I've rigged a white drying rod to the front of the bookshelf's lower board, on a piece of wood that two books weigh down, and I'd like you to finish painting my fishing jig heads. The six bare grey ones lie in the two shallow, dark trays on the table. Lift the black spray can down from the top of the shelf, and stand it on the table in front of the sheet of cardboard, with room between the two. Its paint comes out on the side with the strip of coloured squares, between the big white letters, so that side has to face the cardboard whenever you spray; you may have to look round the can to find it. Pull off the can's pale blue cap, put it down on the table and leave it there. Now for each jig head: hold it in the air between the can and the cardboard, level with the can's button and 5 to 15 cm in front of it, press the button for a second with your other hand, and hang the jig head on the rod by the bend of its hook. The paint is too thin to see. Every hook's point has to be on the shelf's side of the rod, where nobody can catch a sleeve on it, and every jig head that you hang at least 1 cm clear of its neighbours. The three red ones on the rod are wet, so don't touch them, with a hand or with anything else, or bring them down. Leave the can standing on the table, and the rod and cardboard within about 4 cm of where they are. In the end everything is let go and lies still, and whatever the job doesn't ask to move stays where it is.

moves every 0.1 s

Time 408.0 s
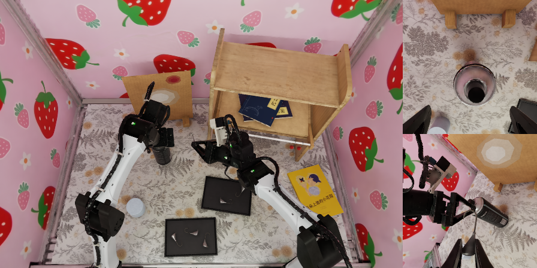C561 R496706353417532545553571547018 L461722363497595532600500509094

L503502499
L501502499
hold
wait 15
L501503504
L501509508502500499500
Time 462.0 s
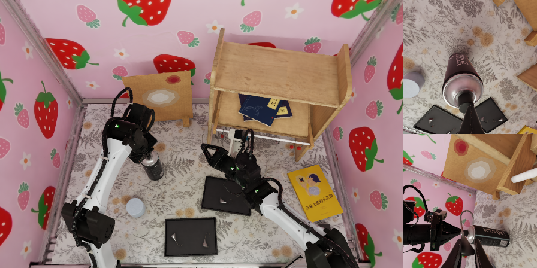C561 R506706351430518569541590518018 L454721351507598519568482571000

R539471508507519513490
R542468508508520516490
R547471507509522519490
R550470507510523521490
R545474508512520523490
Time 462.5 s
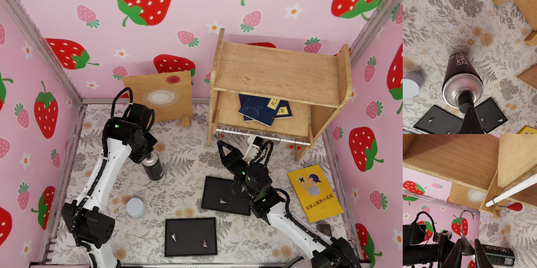C561 R519703352447505584531594514018 L454721351507598519568482571000

R540479507513518523490
R532488511511513519490
R523496514508509514490
R517501515505506510490
R513502512504505507490
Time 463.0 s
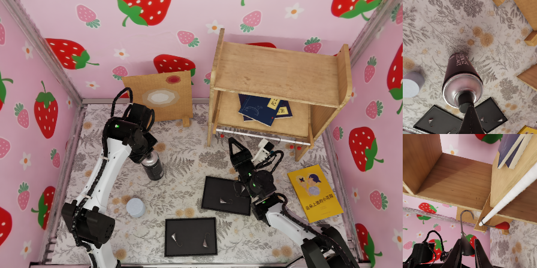C561 R528704356459492591518597517018 L454721351507598519568482571000

R511500510504504506490
R510500509504503505490
R510502508503503504490
R509503507502502503490
R508503507502502503490
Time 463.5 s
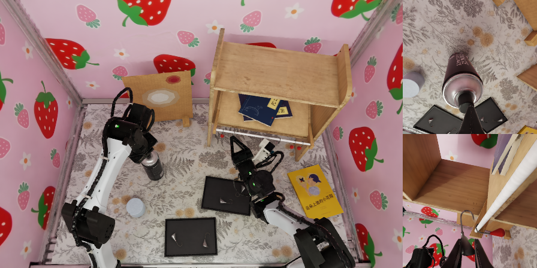C561 R529707359461489592514597518018 L454721351507598519568482571000

R508503507501502502490
R507503506
R507500504
R506499503
R505499503
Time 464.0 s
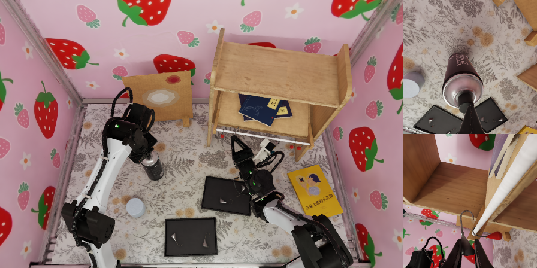C561 R530708360462488592514597518018 L454721351507598519568482571000

R505500503
R505500503
R504500503
R502500501
hold
